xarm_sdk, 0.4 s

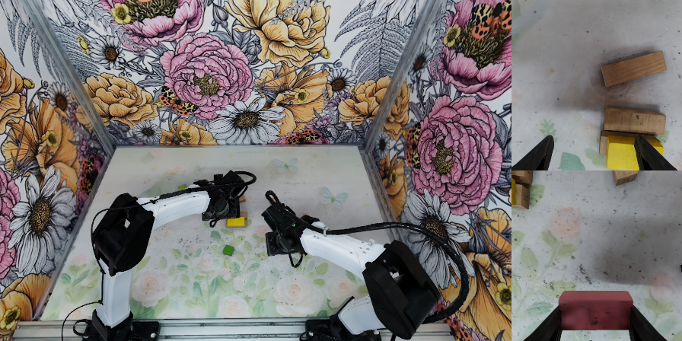R 242 -145 66, 33 9 -94, 13 -99 -4, 59. L 370 50 57, 40 3 -92, 9 -100 0, 78. Camera -139 -58 884, 65 -1 -76, -1 -100 0
right.set_servo_cartesian([241.6, -144.5, 66.4, -177.3, -20.0, 6.8])
right.set_gripper_position(538)
left.set_servo_cartesian([370.3, 49.9, 57.2, 179.9, -23.5, 5.2])
left.set_gripper_position(707)

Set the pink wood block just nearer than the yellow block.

right.set_servo_cartesian([265.5, -97.9, 74.5, -177.7, -19.6, 3.0])
right.set_gripper_position(161)
left.set_servo_cartesian([419.1, 105.1, 81.5, 178.4, -25.6, 11.5])
left.set_gripper_position(717)
